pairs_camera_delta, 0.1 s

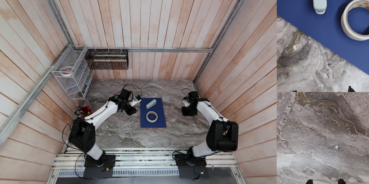R 373 179 894, -1 49 87, 100 0 1, 30. L -41 135 869, 42 32 85, 58 63 -52, 55. Camera 892, 0 -63 -78

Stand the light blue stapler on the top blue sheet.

done
